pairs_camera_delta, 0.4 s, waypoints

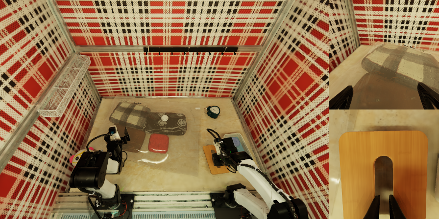R 309 299 865, -7 34 94, 99 -7 10, 13. L -291 131 904, -18 -69 70, 98 -18 8, 92. Camera 912, 1 -63 -78

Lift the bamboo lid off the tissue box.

R: position x=+2 y=+4 z=+22 rotation rx=+3.2 ry=+1.1 rz=+0.0 grip=+10 | L: position x=+0 y=+0 z=+0
